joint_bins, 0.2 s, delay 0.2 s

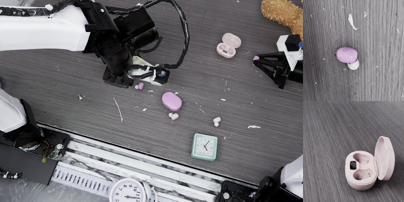R joints -15 121 65 -27 -73 -84, 384 -241 55, 27 92 -28, 96 -28 -1, 19. L joints -48 88 60 -50 -5 46, 215 95 83, 17 -8 -98, -98 3 -18, 34. Camera -96 -56 703, 38 11 -92, 28 -96 0

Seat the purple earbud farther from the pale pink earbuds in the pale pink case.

138 128 123 159 129 157 43 124 145 131 137 125 121 90
